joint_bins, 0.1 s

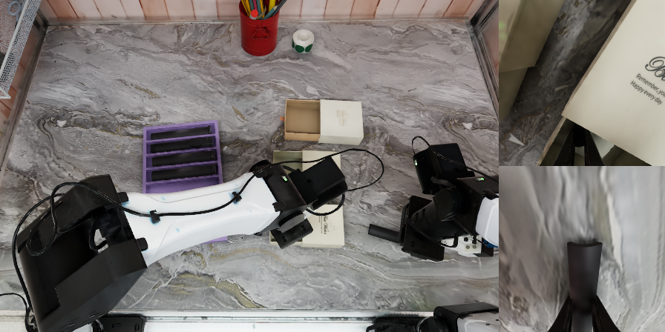R joints 5 75 33 -47 0 113, 175 -285 14, 0 2 -100, -95 30 0, 20. L joints -61 117 79 -42 -5 0, 211 -52 19, 17 -11 -98, -87 -48 -9, 11. Camera 29 8 693, 40 1 -92, 0 -100 -1

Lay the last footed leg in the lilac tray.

136 126 138 116 130 126 0 129 122 134 117 130 127 0
